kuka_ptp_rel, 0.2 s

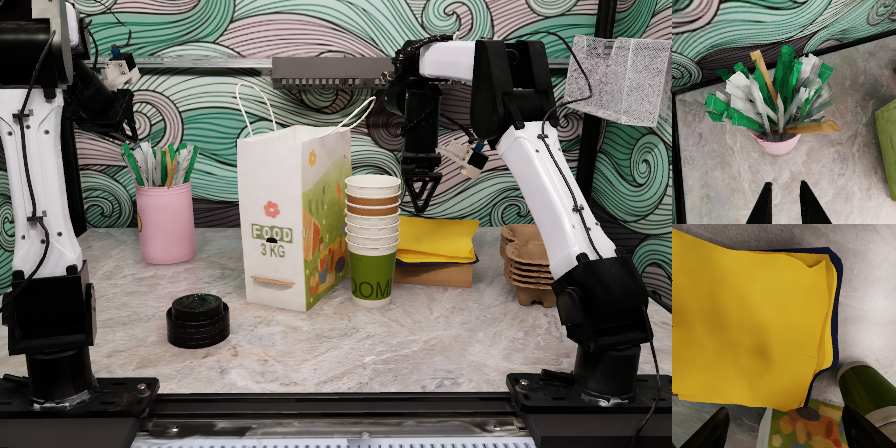R joints 19 136 136 -89 1 114, 433 -154 146, 4 -1 -100, -100 8 -4, 79. L joints 16 94 87 -40 25 24, 443 353 257, 69 -25 -68, -32 -95 2, 21. Camera -586 6 403, 96 -1 -28, -1 -100 0

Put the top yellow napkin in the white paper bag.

R: GRIP(79.9)
L: PTP_REL {A1 0.39, A2 0.84, A3 0.60, A4 0.07, A5 0.08, A6 0.36}
L: GRIP(19.6)
